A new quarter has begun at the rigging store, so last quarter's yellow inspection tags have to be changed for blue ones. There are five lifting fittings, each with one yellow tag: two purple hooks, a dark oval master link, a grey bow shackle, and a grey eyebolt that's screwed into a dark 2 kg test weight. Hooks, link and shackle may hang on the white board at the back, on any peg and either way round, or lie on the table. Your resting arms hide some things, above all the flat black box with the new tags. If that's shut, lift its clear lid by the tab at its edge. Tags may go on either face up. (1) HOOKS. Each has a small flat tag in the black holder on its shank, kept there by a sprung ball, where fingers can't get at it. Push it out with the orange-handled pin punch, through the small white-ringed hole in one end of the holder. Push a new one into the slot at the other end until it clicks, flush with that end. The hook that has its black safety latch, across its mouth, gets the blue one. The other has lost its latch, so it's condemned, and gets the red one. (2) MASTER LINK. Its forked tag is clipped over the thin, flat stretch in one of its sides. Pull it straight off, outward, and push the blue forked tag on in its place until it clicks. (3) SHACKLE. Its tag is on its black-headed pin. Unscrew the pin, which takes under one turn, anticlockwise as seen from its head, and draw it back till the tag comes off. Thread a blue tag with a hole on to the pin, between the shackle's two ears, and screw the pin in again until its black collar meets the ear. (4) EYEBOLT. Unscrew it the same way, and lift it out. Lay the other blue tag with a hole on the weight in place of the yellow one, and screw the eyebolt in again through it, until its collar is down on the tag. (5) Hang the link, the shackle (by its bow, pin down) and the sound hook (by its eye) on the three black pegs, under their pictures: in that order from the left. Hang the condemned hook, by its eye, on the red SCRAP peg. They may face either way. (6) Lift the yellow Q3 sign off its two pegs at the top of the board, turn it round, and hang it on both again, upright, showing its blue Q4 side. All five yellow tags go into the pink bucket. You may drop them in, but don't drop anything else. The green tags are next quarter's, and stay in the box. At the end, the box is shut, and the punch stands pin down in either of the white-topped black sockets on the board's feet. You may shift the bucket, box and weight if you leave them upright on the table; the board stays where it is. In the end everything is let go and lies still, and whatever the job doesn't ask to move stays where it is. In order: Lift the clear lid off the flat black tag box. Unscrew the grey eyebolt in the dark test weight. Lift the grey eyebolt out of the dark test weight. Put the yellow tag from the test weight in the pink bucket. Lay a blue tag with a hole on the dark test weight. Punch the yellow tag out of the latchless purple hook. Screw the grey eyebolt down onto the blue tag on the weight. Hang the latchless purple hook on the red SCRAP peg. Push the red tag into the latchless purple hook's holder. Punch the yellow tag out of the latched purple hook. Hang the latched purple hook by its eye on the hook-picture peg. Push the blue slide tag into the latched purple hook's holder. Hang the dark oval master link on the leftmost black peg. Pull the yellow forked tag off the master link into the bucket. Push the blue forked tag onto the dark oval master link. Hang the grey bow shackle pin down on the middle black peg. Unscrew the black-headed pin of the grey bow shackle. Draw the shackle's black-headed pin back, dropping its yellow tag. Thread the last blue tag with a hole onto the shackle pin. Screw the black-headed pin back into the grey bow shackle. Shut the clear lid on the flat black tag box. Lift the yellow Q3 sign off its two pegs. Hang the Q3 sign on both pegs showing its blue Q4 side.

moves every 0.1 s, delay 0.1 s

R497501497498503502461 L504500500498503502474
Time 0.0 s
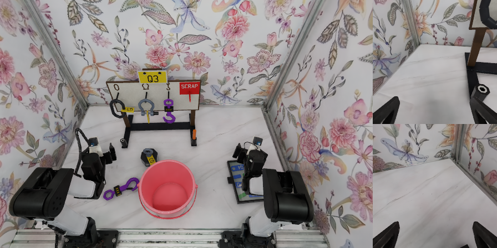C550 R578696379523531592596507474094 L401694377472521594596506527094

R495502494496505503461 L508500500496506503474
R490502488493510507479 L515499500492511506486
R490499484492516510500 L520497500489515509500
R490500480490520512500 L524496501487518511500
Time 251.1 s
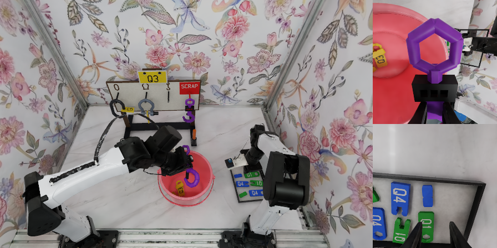C550 R569710354488599500480497598035 L505660332562576520575435514020

R494502491496499503500
R495501495498500503500
R496500497
R497500499
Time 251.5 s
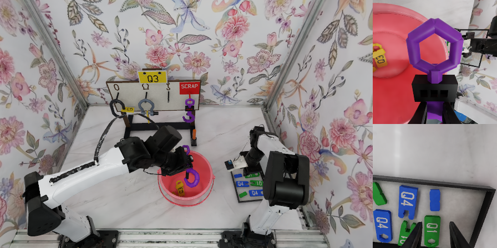C550 R568711352486599497480500598035 L505660332562576520575435514020

hold
hold
hold
hold
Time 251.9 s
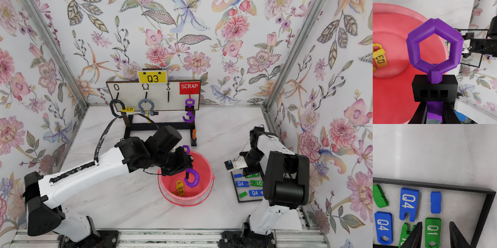C550 R567711351485599496480500598035 L505660332562576520575435514020

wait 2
R500504501
R498508501501499499500
R498515501
R499520503
R499520506
R500518508503500499500
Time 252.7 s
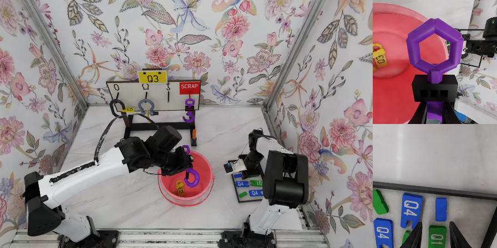C550 R566716349485599494480502598035 L505660332562576520575435514020

R500514510504500499500
R501512509504500499500
R501509508503500499500
R500507507
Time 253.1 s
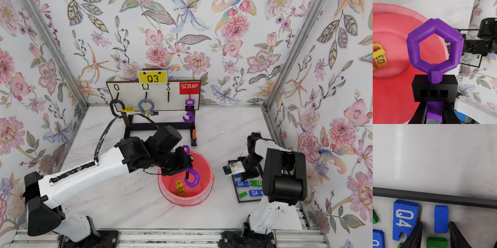C550 R566719350485599495479501598035 L505660332562576520575435514020

R500506507
R500506507
R500506507
R500506507
R500506507502500499465
R500506507502500499465
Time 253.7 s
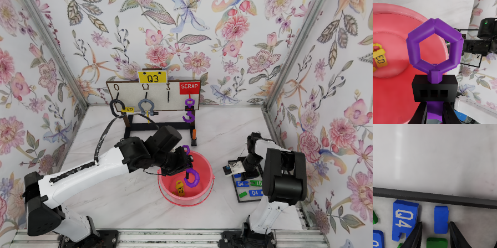C550 R566719351485599497479500598016 L505660332562576520575435514020

R501506504501500499485
R501506504501500499486
R500506504501500499486
R501506504501500499486
R501494504
R501482504
R501471504
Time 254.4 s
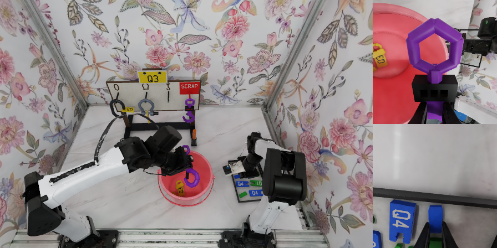C550 R566719350485599496479501598015 L505660332562576520575435514020

R501460504
R501465504
R500474501
R500485499
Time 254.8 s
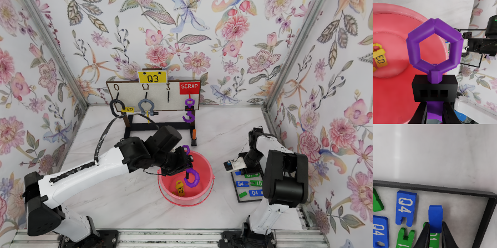C550 R567712352485599497479500598015 L505660332562576520575435514020

R500489500
R500489502
R501489503
R501489504
